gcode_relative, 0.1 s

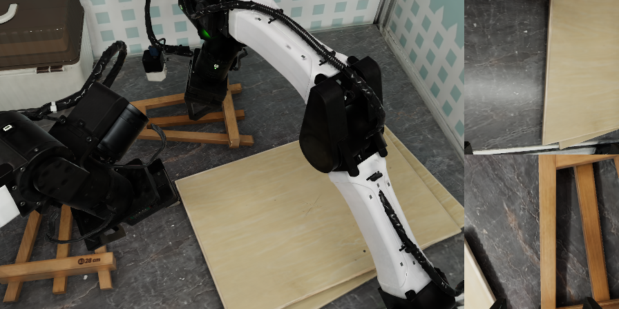R 447 -47 121, 6 34 -94, 97 -23 -2, 49. L 196 59 180, 18 -32 -93, 20 -92 35, 88. Camera -118 -2 728, 58 -12 -81, -20 -98 0

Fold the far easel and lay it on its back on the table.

M2
